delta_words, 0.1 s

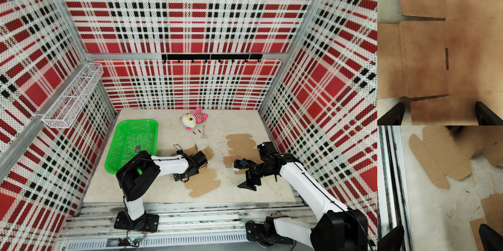R 264 725 305, -57 82 8, 16 1 99, 86. L -8 839 379, -11 94 34, 94 -2 35, 83. Camera 855, 1 75 66, 100 -2 0

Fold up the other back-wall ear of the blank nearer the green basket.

R open 1 L right 6 down 3 away 3 tipnear 2 ccw 2 close 12
